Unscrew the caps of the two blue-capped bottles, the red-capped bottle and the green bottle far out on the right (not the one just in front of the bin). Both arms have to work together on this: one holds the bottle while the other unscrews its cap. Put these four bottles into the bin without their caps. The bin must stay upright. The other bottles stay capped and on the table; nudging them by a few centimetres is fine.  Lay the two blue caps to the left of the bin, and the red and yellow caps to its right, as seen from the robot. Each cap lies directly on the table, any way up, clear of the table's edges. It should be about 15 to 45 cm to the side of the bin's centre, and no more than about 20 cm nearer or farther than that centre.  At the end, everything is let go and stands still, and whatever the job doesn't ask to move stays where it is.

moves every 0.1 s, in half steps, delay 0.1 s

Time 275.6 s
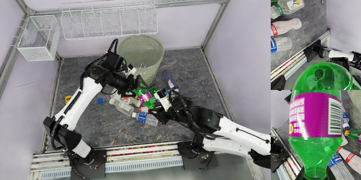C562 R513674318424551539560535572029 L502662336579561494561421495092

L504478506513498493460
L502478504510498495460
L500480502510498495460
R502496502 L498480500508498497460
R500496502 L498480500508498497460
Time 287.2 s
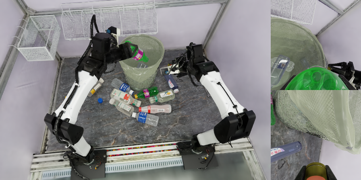C562 R543674384456569558480430568030 L491640384564537567571437467057

R549548538462520501490 L493538534507500541490
R549546534464518501490 L496538530507500539490
R552550530464520501490 L498540530507500541490
R556554526462520501490 L502544528505500541490
R556552522462520501490 L506540527505500539490
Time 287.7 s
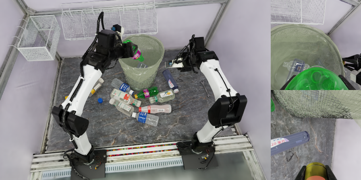C562 R553682393465580549488444582030 L491646392555547569582455465057

R561556521462522501490 L506544527505500539490
R561558517460522499490 L504548528505500541490
R561560515460522499490 L504546530507500539490
R563564513460522499490 L506546531507500539490
R566568507458522499490 L506548531507500541490
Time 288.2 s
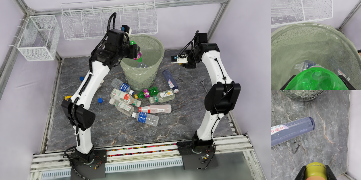C562 R565692401471588537499461592030 L493655398545555570589475462057

R566570503458522499490 L507544533507500541490
R564574501458522499490 L506546531507500541490
R561578495456522501490 L504550530505500541490
R559582493456522501490 L502552528505500542490
R539560487466518501490 L498538520503500532490
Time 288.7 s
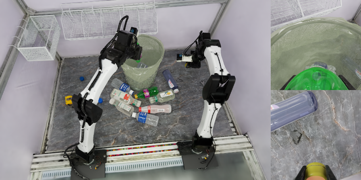C562 R578704406477595523510479597030 L496663404534560572592497460057

R532566480466518501490 L497542516501500534490
R528570480464520501490 L497546516501502536490
R531580486464524501490 L498548520503504538490
R525596488468520501490 L495566516497508542490
R515602483474514502490 L489576511491512541490
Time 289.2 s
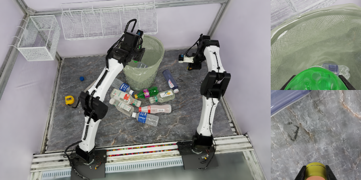C562 R585716409480597512520492598030 L497671408524564573589515458057

R505584486482508503490 L487566507489512537490
R501578488488506503490 L484558501488512531490
R501576492490504501490 L484552497486510527490
R499568490490504501490 L485544493486508523490
R501554492492504501490 L489538493488508519490
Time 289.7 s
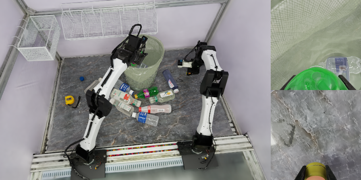C562 R586729408480598507524498597030 L497681410518571568582527450057

R499542490492504501490 L487532491489504515490
R499534486490504503490 L489524491491502511490
R497528484488502503490 L490516495493500508490
R497524484488502503490 L490516495496500506490
R497524482488502503527 L490516495496498506528
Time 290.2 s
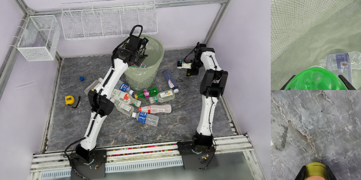C562 R587732409481598509524496597030 L496683409516574565579530446057

R497524482488502503527 L490516495496498506528
R497520484488502503524 L492490497502498502523
R497512486490502503500 L494486500
R499502492 L494486500
R498498494 L496486498
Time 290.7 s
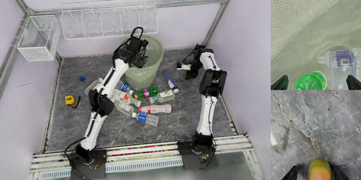C562 R586736407480598504524501597056 L496687409514576563578531446083

R498478496 L506468500505494484500
R500458496 L516452501506490470500
R500420496 L513410491507488456500
R501392492 L508378481508488446500
R500402476 L503386456500490450500
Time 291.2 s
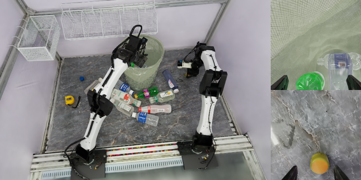C562 R586728408480598504525501597056 L496681409518573566583524450083

R499430460 L503408442493494459500
R498456450494500502500 L507444438486498469500
R499450460 L512480445482500477500
R502444480508500499500 L513512461479502486500
R503440486510500499500 L512524475483502493500
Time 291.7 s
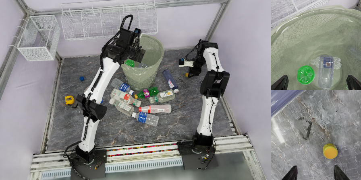C562 R586721402479598499525506597056 L495663400530568567588507454083

R503446484510500499500 L511518485488502495500
R504450480506500498500 L511512491492502495500
R501452482508500499500 L513510493494502496500
R503452486508500499500 L513510493494502496500
R503454484508500499500 L510510495494502496500
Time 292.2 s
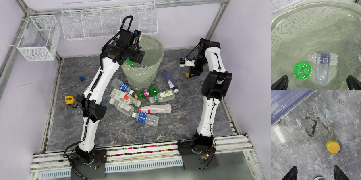C562 R586717399479598500525505597056 L495664398531570564589503454083

R503454486508500499500 L506508498
R503456486508500499500 L502508500
R503460490508500499500 L502506500
R503464492508500499500 L502508502
R504468494508500499500 L502508504
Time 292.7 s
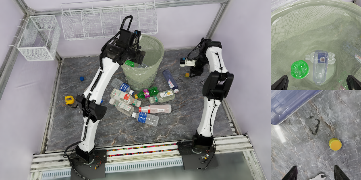C562 R585714397479598501525505597056 L496664397533571562588500453083

R504470494508500499500 L502508504
R504468496508500499500 L502508504
R504466498508500499500 L502506504
R504468500508500499500 L500506504
R502480500 L500506504
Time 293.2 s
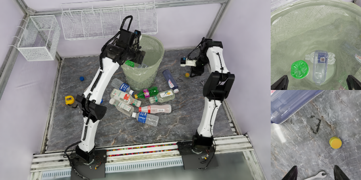C562 R586712397479598502526503597056 L496665397533571562588500453083

R500494500 L502504502
hold
R500506500
R500506500
R500506500
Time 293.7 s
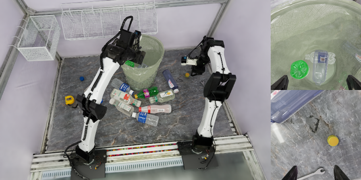C562 R586710397479598504526501597056 L496665397533571562588500453083

R500506500
R500506500
R500506500
R500504500
R500504500
R500504500
R500504502
R500504502
R500504502
R500504502
R500504502
R500504502
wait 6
R476480478500504502491 L496480480501496492509
R453460456498508502491 L491458459501492484509
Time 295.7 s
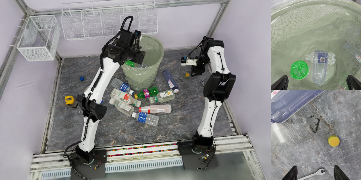C562 R586710396479598503526502597054 L496666398533571562588500453085

R439444439498510504495 L487440441502490476505
R429424438502508504500 L487402435511488467500
R430420440504510504500 L493386435517486461500
R450442452502510504500 L500406452515490467500
R448454448498508506500 L500428452510490469500
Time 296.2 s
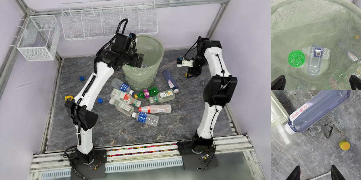C562 R576702387479598502529504596047 L493661388536569563591490460092

R444458445497506508500 L496446450505490468500
R433450435497504508500 L489454435501490466500
R442452445501504508500 L492444447504492470500
R440450445503502508500 L492440445509492467500
R440456443503502508500 L492446443509492465500
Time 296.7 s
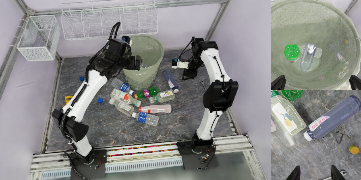C562 R566696379478598501529505595047 L491655379541563566591476466092

R431456434501498508500 L489462433503492464500
R442462447501498508500 L492458449504494470500
R442462447503496508500 L492456451506496468500
R440466443504496506500 L490466447507496466500
R429466434504492504500 L485478435503494466500
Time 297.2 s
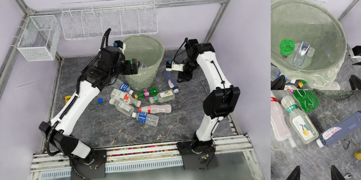C562 R556690371476597502526505596047 L489653370547555569588462471092

R442468447504494504500 L490472449504496470500
R446472448506494502500 L492466449506496468500
R448478444506494500500 L490476447507496466500
R439478437506490498500 L485488435503496466500
R448478450508492499500 L490480447504498472500
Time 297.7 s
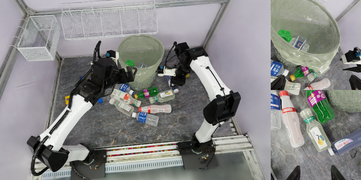C562 R543687360476597501518504598047 L485654359552549570582448475092

R454484452512494497500 L490476449506498468500
R454494448514494495500 L488484447505498466500
R442498441519492493500 L483500436503498464500
R453492458518494497500 L488490449504500470500
R454504470518498497500 L488486451506500468500
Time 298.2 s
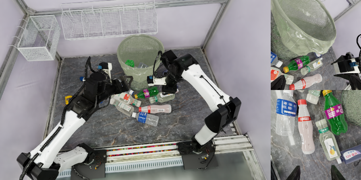C562 R531686348480598502506499600047 L482657349557540572573436478092

R454516474518500495500 L488490449505500466500
R443528465521498492500 L483506438503500464500
R452516472518498495500 L488496451504500470500
R455522488514502497500 L488494453505502468500
R456534501510504495500 L488498451507502466500
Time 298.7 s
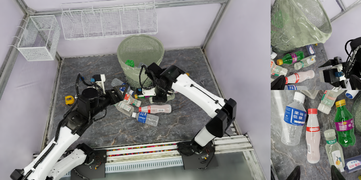C562 R521691340486599507499492600047 L478660339561530573562424479092

R446554498505502490500 L482514442505502462500
R454554494501500490500 L486504455505502468500
R456558499499502490500 L489498459507504466500
R456556505499504490500 L489498459509504465500
R450560502497502488500 L485516457507504464500
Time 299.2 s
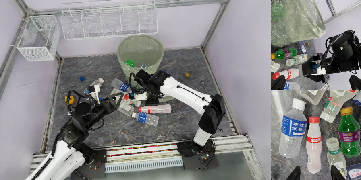C562 R513700339494600507497493600047 L475664330565517574547414478092

R452548502497502492500 L487510463506504470500
R459534505498502496500 L490492471508504473500
R467524507500504498500 L496488478508504477500
R469522506 L495496482508504479500
R474524502500502498500 L493496483507502483500
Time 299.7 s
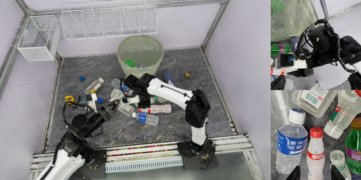C562 R506711340502600502497498600047 L472668325568505573533409476092

R476520500 L495492484507502485500
R478514502502502498500 L495488486507502487500
R480512500 L495490488507502489500
R482510501502502500500 L495496490505502488500
R484512501500502500500 L495496488505502490500
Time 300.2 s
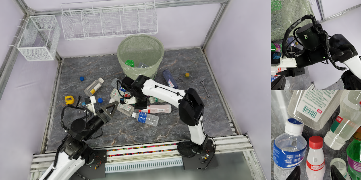C562 R502715340505600501497499600047 L472669323568499573526407474092

R484510503 L495496488505502490500
R486506501 L497492490505502492500
R490502497 L498494494504502494500
R490498497 L498494494504502496500
R490498499 L498494494
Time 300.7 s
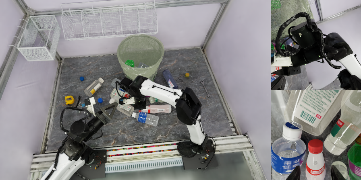C562 R501717340506600500498500600047 L471669322568496573523406474092

R490498499 L498496494
R490498499 L498496496
R492496499 L498496498
R494498500
R498498500
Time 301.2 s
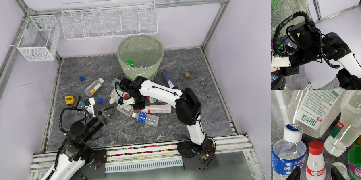C562 R500717340505600500498500600047 L471669321569494572522406472092

hold
hold
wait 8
R512506501498500496494
R522516502498500494494
R522522502
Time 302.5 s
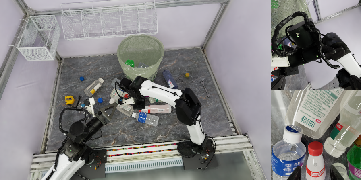C562 R500718340505600501498499600043 L471668321569494572521406472092

R520524504
R511520509
R507520513
R505520512
R505522512
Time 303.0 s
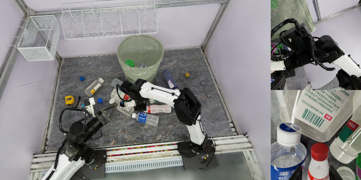C562 R503723339508600499498501600042 L471668321569494572521406472092

R505526512
R507530513
R507534513
R507538513
R505538512
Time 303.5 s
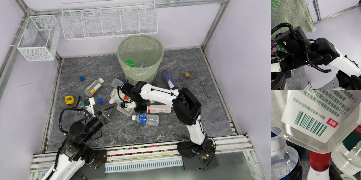C562 R503727339507600500498500600042 L471668321569494572521406472092

R505540510
R505534508
R508528505
R508522505498500496484
R508520505498500496484
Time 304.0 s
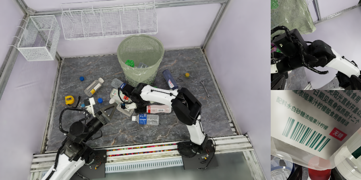C562 R503731339505600501498499600038 L471668321569494572521406472092

R508518505498500496492
R508518505
R508518505
R508518505
R508516503498500496470
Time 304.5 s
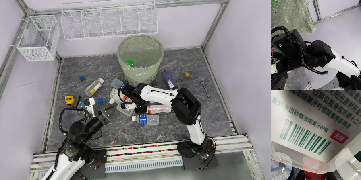C562 R503731339505600501498499600030 L471668321569494572521406472092

R508512503
R506508500
R506508500
R506506500
R506482500
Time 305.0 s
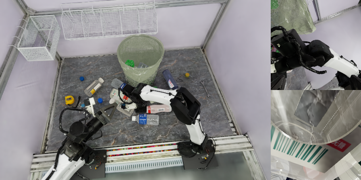C562 R503732340506600501498499600030 L471668321569494572521406472092

R504456498
R500416500
R496380500
R489370493500512506490
R492380477496526506490
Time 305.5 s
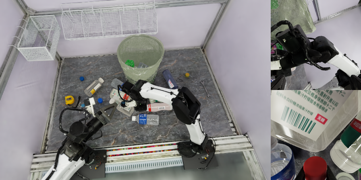C562 R503725341508600500499501600030 L471668321569494572521406472092

R495402465489540507490
R489416459487550511490
R479428460487554517490
R469432461488558519490
R458430467490558523490
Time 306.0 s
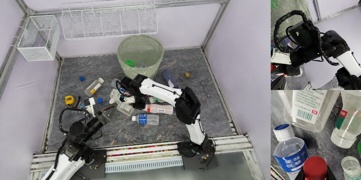C562 R502716338506599492521507597030 L471668321569494572521406472092

R450424472492560527490
R446418478492560529490
R441410479493558534490
R439400483495558536490
R441392485497558540490
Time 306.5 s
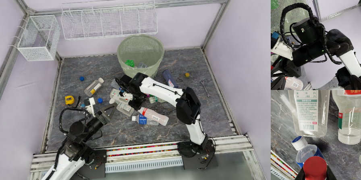C562 R496712335495599485552516584029 L471668321569494572521406472092

R445384488501556542490
R451380488503554544490
R461376489505554544490
R471380486503552544490
R483382487503552544490
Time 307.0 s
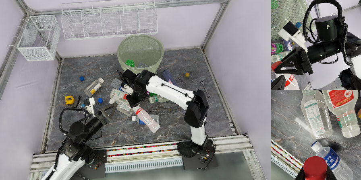C562 R491700334474596490574526562029 L471668321569494572521406472092

R491382489502550546490
R502382496502550546490
R512382503504550548490
R523386510504550550490
R533392515504548552490
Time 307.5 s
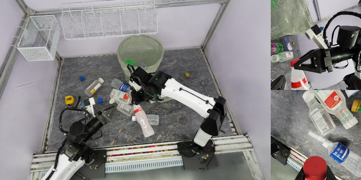C562 R494687333456590501583540539029 L471668321569494572521406472092

R537398517506546555490
R537404517508544557490
R533412517510542557490
R531416518511540559490
R525420520515540559490
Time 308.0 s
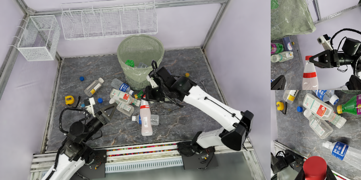C562 R506680336441579517580558514029 L471668321569494572521406472092

R522422522517540560490
R514424523519540562490
R510426531519542560490
R503426536521544560490
R499424540523544560490
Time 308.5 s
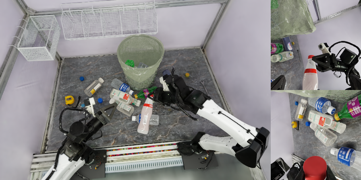C562 R513680338431563535566575496029 L471668321569494572521406472092

R493420544523546562490
R490416545523546562490
R482410545525546564490
R481408543525544562490
R483406533524534554490
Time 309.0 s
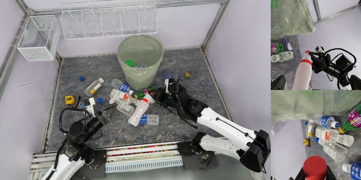C562 R513683344432547556547587484029 L471668321569494572521406472092

R485404533522532552490
R488410529518530550490
R486420523516528547490
R489424517515524541490
R489422517516528545490
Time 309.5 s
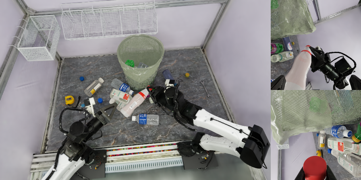C562 R510680350437534570530594482029 L471668321569494572521406472092

R491422517516532549490
R493426513514528547490
R499426510515520541490
R504422506515514535490
R500426500514508529490
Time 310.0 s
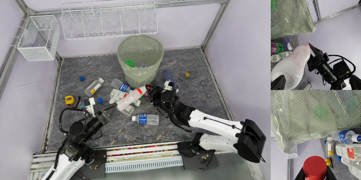C562 R509679352444525579516597481029 L471668321569494572521406472092

R498432496512504525490
R496438494510502523490
R496442496510500521490
R500450496509500517490
R500464498507500511490
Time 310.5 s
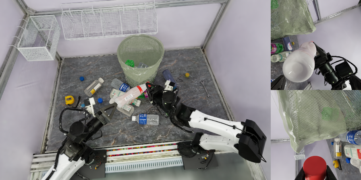C562 R509674353445517582508598484029 L471668321569494572521406472092

R498478498
R496490500
R498494500
R498496502
hold
